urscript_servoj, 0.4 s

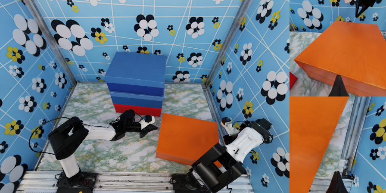R joints -56 75 61 -65 -11 -69, 167 -498 151, 26 -7 -96, 21 -97 13, 0. L joints -48 105 49 36 34 12, 245 -115 142, 9 -95 -28, -100 -10 1, 0. Camera -120 -68 873, 64 2 -77, 2 -100 -1
servoj([-0.9843, 1.3073, 1.0714, -1.1261, -0.1901, -1.1962]) # right
rq_move(255) # right
servoj([-0.8423, 1.8252, 0.8609, 0.6197, 0.5954, 0.2029]) # left
rq_move(255) # left

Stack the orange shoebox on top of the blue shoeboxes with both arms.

servoj([-0.9857, 1.3115, 0.9891, -1.0135, -0.1927, -1.1874]) # right
servoj([-0.8381, 1.9977, 0.8132, 0.8929, 0.5984, 0.2068]) # left
rq_move(254) # left
